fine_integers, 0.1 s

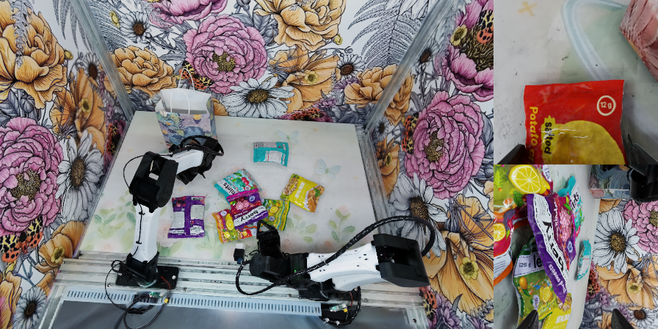R 152 -67 117, 88 31 -35, 33 13 93, 54. L 419 256 30, 28 58 -76, 89 -46 -2, 78. Camera -174 -12 980, 56 1 -83, 5 -100 3
15209,-6739,11686,12251,17690,12074,5383,41913,25591,3031,-22668,-13611,-8121,7773

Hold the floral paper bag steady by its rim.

15209,-6739,11686,12255,17664,12083,5298,40120,23303,4192,-22748,-13283,-8631,7642
